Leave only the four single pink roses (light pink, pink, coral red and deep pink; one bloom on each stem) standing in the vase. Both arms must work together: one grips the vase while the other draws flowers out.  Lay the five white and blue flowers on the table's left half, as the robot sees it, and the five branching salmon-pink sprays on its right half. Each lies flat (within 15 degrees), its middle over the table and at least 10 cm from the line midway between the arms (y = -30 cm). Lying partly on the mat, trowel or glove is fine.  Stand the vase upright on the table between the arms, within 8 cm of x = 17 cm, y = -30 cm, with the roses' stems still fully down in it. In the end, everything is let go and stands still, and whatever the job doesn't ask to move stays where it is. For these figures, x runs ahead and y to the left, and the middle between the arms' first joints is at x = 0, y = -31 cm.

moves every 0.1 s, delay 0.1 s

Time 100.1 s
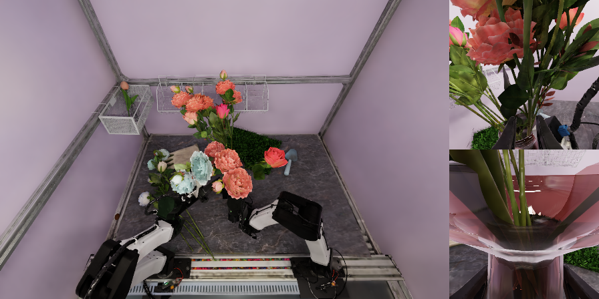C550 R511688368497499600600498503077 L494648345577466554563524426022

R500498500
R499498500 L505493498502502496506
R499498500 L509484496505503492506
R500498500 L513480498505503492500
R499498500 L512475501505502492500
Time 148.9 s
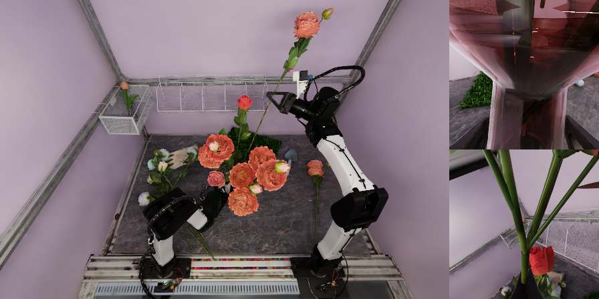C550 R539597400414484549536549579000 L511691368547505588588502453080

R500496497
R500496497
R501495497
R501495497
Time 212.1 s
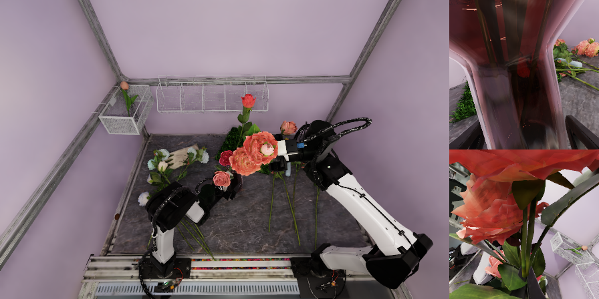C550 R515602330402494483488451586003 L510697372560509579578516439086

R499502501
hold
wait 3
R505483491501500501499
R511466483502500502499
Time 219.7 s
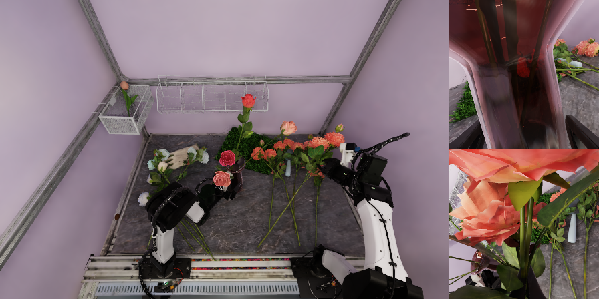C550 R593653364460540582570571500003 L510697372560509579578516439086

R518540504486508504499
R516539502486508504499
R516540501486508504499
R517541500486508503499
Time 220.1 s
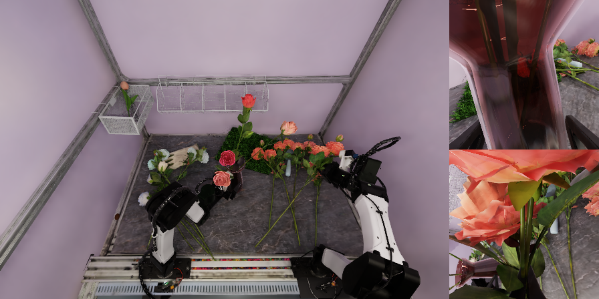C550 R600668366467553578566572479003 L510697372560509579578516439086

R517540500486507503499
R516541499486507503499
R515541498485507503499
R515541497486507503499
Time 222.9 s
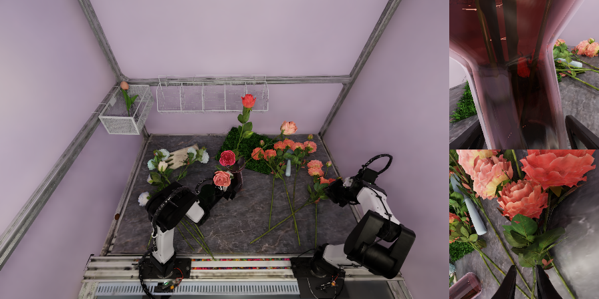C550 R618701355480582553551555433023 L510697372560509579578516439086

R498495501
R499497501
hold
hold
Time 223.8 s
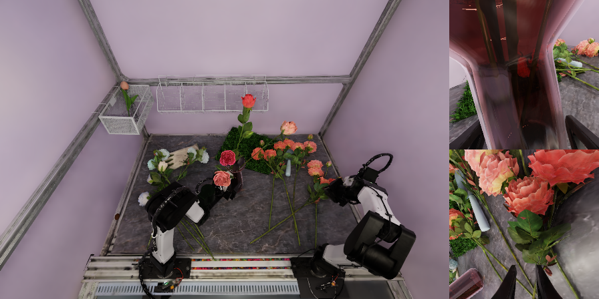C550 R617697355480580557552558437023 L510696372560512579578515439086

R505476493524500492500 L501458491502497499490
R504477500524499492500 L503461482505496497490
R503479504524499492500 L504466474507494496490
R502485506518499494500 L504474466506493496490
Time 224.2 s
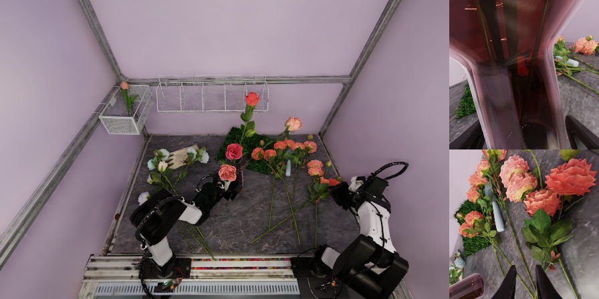C550 R618690353486566574557567451023 L512691366559515579578516439086

R503491506512500496500 L502478462506491496490
R505496505507500498500 L499475475506491495490
R504500503504501499500 L497470477507490492490
R503503501 L498467476508489491490
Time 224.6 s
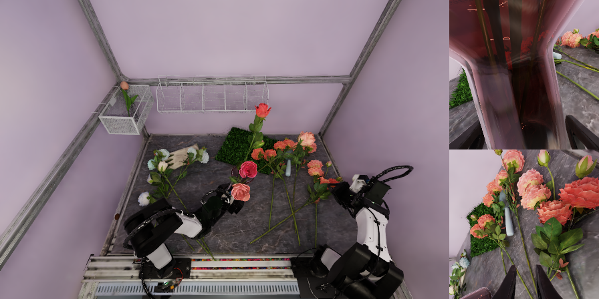C550 R618686354487560579559569458023 L516694354559519579576520438086

R503504500 L495468480508489490490
R503503500 L498469475507490490490
R503500500 L499470473506490489490
R501499501 L495470479506489489490
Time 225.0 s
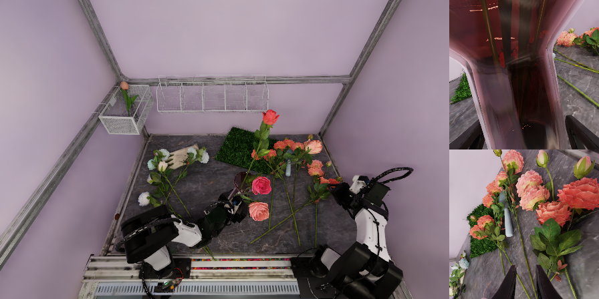C550 R618687354488558580559569459023 L518693342555518582578524442086

L497471478505490489490
L497473477504490489490
L496475481503491489490
L497477484503493489490
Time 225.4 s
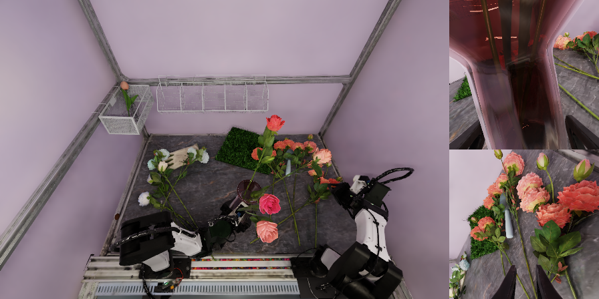C550 R619687354488558581559569459023 L521690332555514583579525444086

L495483493502494490490
L494487499501493490490
L493492503501494490490
L494497504501494490490
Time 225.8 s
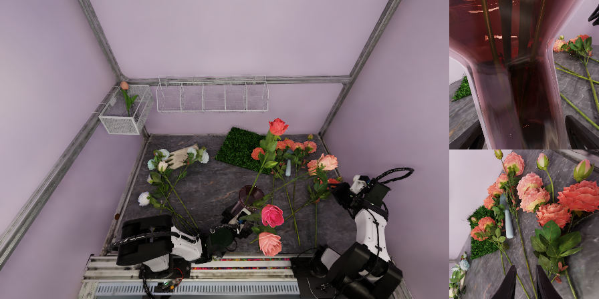C550 R619687354488558581559569459023 L522690329554513583580524445086

L495501503501496491490
L495501503501496492490
L496497503501496491490
L497494503502496490490
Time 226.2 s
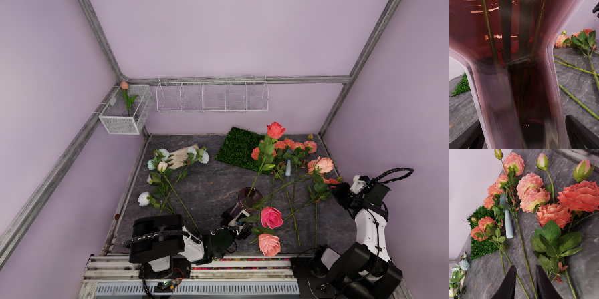C550 R619687354488558581559569459023 L521696329553514583580525445086

L497492503502496489490
L496495503501496491490
L495497502501496492490
L495500502501497493490
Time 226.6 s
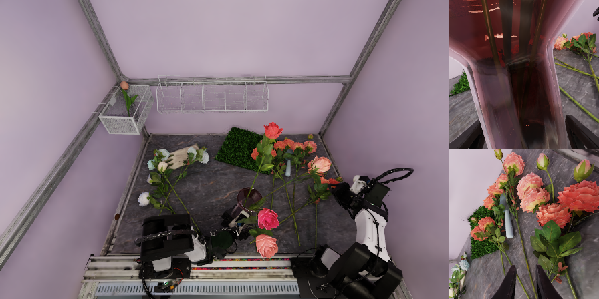C550 R619687354488558581559569459023 L522696329553511584581523446086

L494500502501497494490
L494499501500497496490
L494499501500497497490
L494499501500497498490
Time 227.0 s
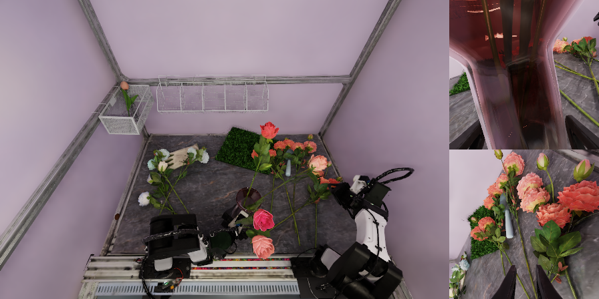C550 R619687354488558581559569459023 L522696330553509584582520446086

L494499501500497498490
L494499501500497498490
L495499501500498498490
L496499501
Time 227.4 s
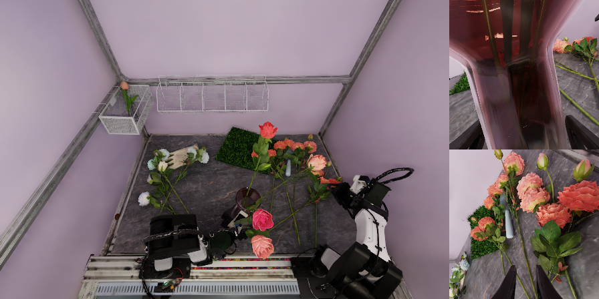C550 R619687354488558581559569459023 L521696330552509585583519447086

L498499501
L499498501
hold
hold
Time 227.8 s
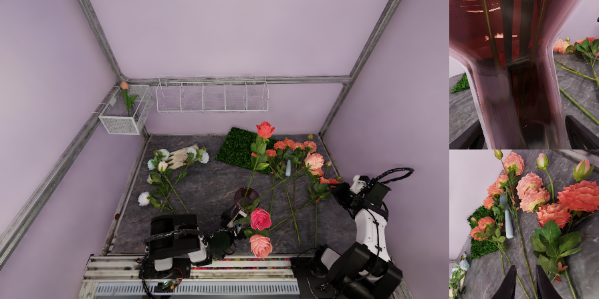C550 R619687354488558581559569459023 L520696330552508585583519448086

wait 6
L500498500500500499514
L501498500500500499509
L501498500500500499508
L500507499499500504500
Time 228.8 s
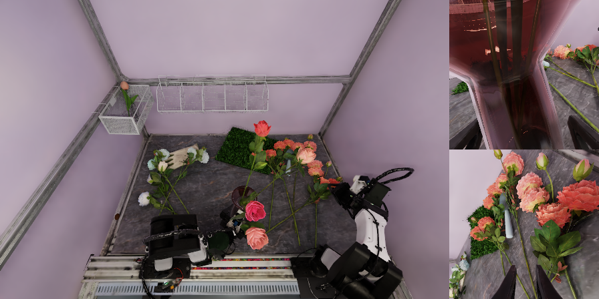C550 R619687354488558581559569459023 L520692330551502586585513449092

L501515499498501508500
L501519499498501510500
L501521499497501512500
L501521499497501512500
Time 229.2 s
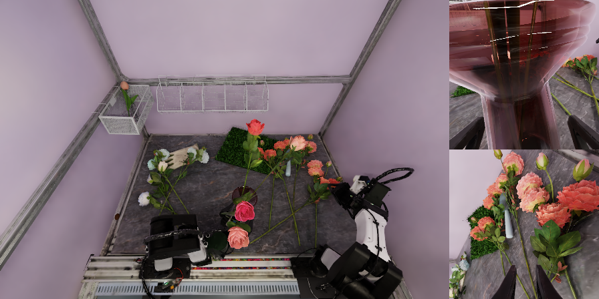C550 R619687354488558581559569459023 L520690330551500586586511449092

L494518488497501512500
L487513477497501511500
L479508467497500510500
L474508467497499510500
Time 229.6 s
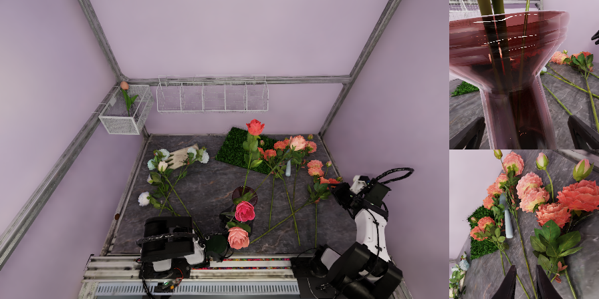C550 R619687354488558581559569459023 L519689324554502584583512446092

L475512476497496511500
L476517483497495512500
L478520486498495513500
L479521487499496514500
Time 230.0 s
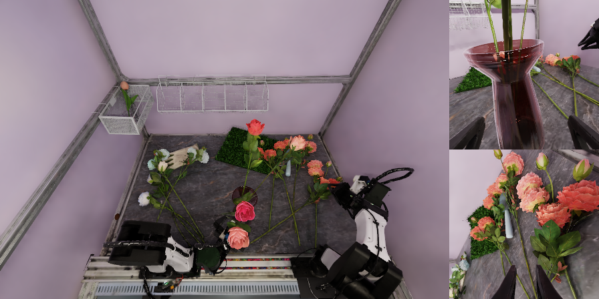C550 R619687354488558581559569459023 L515685315555503584583509445093

L481520490500496513500
L483519493500496512500
L485518495500496512500
L486517495500497512500
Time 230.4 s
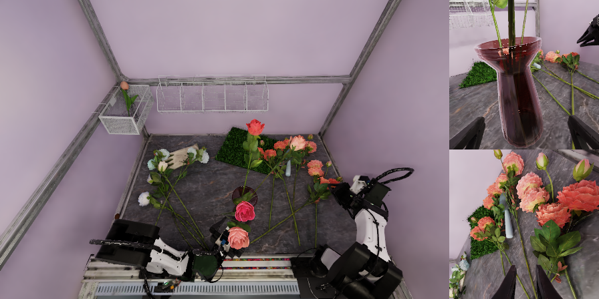C550 R619687354488558581559569459023 L512685311553505584584510446093

L487517496501497511500
L488517495501498511500
L489517496502498512500
L490516498502498511500
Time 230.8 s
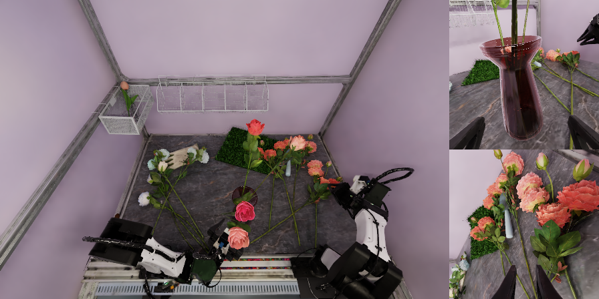C550 R619687354488558581559569459023 L510685309553506584584510446093

L491516501502498510500
L492517502502498510500
L493516501502498510500
L493516501502499510500
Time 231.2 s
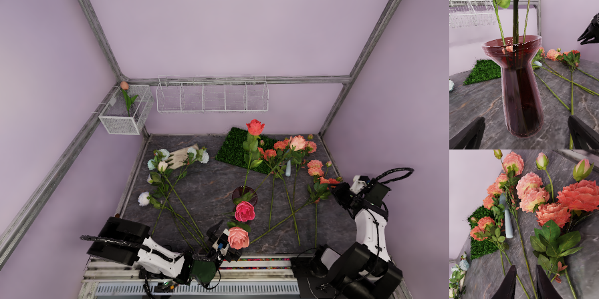C550 R619687354488558581559569459023 L509685309552506585584510447093

L494516501502499510500
L495514501501499509500
L496511501501499507500
L498507500501500504500
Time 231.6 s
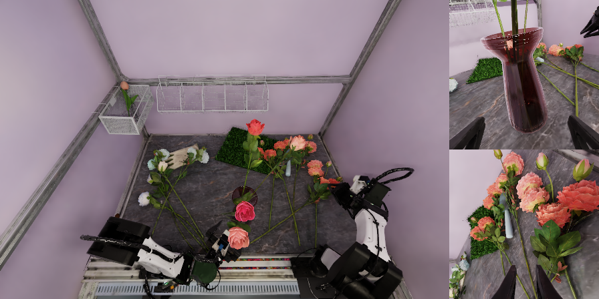C550 R619687354488558581559569459023 L508688309551509586584517448093

L499503500
hold
hold
L501498500
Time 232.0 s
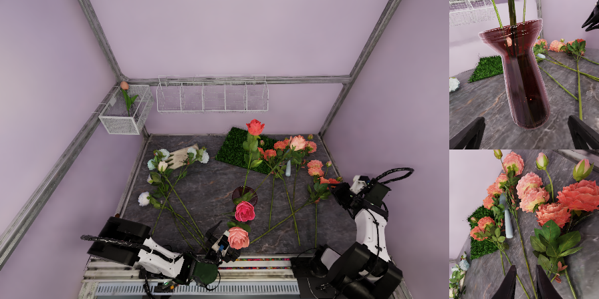C550 R619687354488558581559569459023 L507689309551509586584519448093

L501498500
L501498500
hold
hold
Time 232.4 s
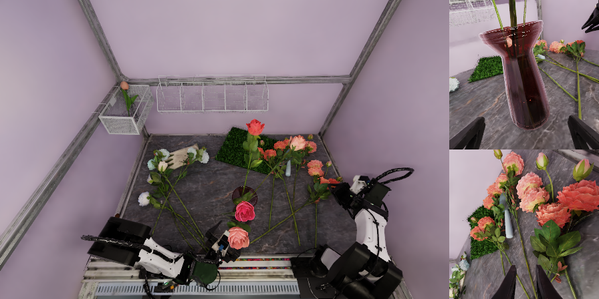C550 R619687354488558581559569459023 L507689309551509586584518448093

hold
hold
hold
hold
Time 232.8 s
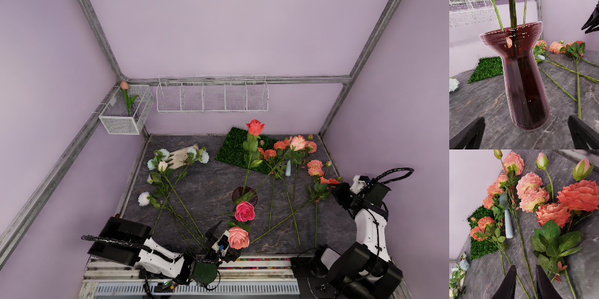C550 R619687354488558581559569459023 L507689309551509586584518448093

hold
hold
hold
hold
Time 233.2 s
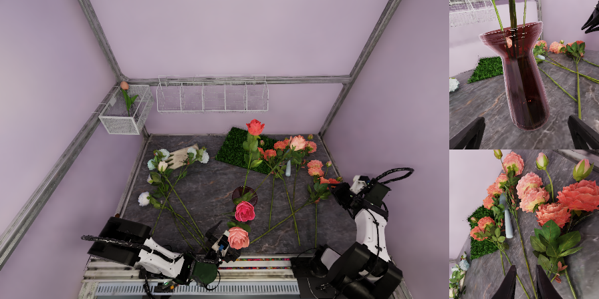C550 R619687354488558581559569459023 L507689309551509586584518448093

hold
hold
hold
hold
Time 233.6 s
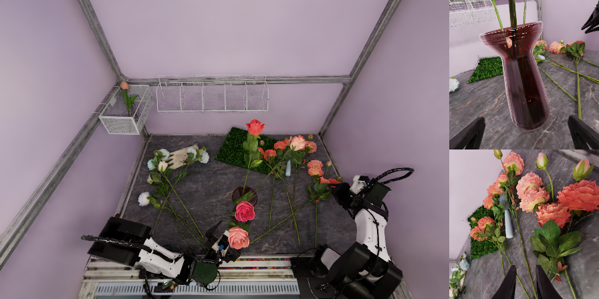C550 R619687354488558581559569459023 L508689309551509586584518448093

hold
hold
hold
hold
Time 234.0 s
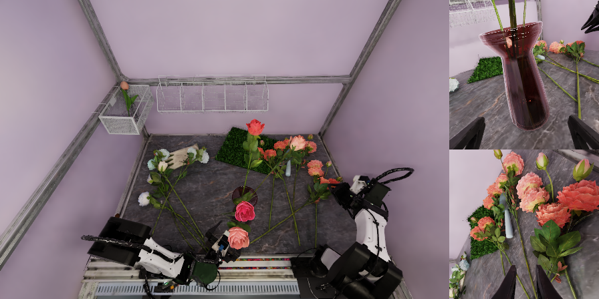C550 R619687354488558581559569459023 L508689309551509586584518448093

done
